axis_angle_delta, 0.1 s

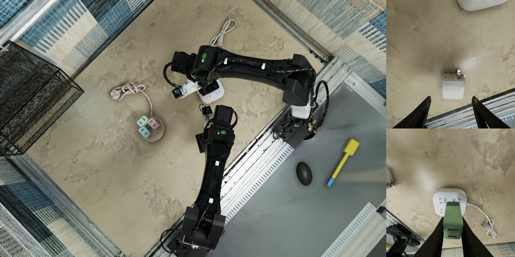R 343 -131 105, -1 -1 -100, 94 -35 -1, 26. L 179 -8 70, 0 1 -100, -52 -86 -1, 72. Camera 212 63 1011, 6 -6 -100, -73 -68 0

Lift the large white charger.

right position: -0.1 -0.6 -0.1; rotation: -0.99 0.09 0.07 0.5; gripper: 0.0
left position: -0.4 -0.1 -2.2; rotation: 0.53 0.71 -0.47 0.8; gripper: 8.0
